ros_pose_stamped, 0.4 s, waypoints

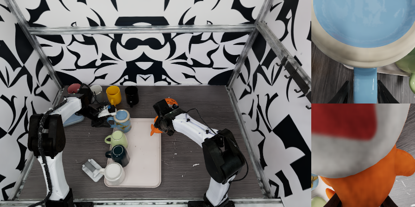R 367 -109 89, 40 10 -91, -39 -88 -27, 52. L 416 188 59, 5 -56 -83, -99 -10 1, 44. Camera -118 -64 897, 62 -1 -78, -1 -100 0
right_pose: {position: {x: 0.3666, y: -0.1090, z: 0.0890}, orientation: {x: -0.951, y: 0.226, z: -0.187, w: 0.097}}
right_gripper: {position: 0.0516}
left_pose: {position: {x: 0.4157, y: 0.1884, z: 0.0594}, orientation: {x: 0.710, y: -0.640, z: 0.215, w: 0.202}}
left_gripper: {position: 0.0443}

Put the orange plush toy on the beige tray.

right_pose: {position: {x: 0.2759, y: -0.0306, z: 0.0881}, orientation: {x: -0.971, y: 0.065, z: -0.177, w: 0.147}}
right_gripper: {position: 0.0110}
left_pose: {position: {x: 0.4157, y: 0.1884, z: 0.0594}, orientation: {x: 0.710, y: -0.639, z: 0.215, w: 0.202}}
left_gripper: {position: 0.0439}
